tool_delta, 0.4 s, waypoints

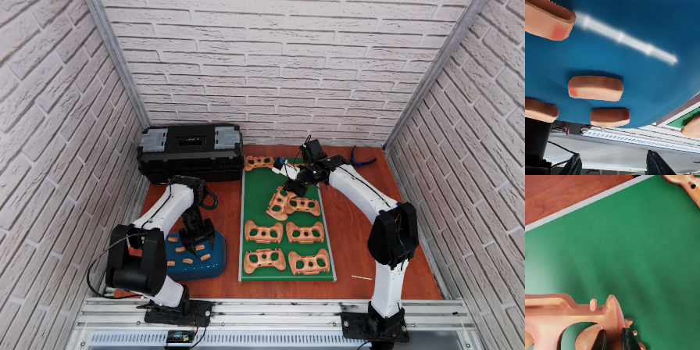R 120 752 515, -50 84 23, 41 -1 91, 12. L -157 785 285, 19 89 -40, 90 1 44, 44. Camera 900, 3 80 60, 100 -4 0

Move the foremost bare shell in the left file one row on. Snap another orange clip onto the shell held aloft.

R500500500500500500488 L512498531501501502500
